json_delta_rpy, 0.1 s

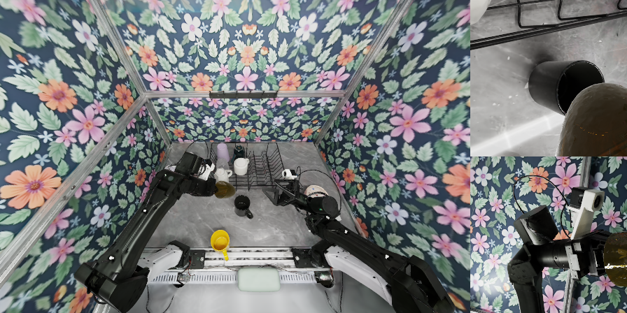R 207 -76 304, 32 90 29, 13 26 -96, 94. L 228 148 236, 25 -51 -83, -21 -86 46, 5. Camera -48 64 801, 63 0 -77, -1 -100 0

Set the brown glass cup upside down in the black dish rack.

{"right": {"grip": 1.00}, "left": {"position": {"x": 3.1, "y": -9.2, "z": 5.9}, "rotation": {"roll": -2.5, "pitch": -2.0, "yaw": -2.3}, "grip": 0.00}}
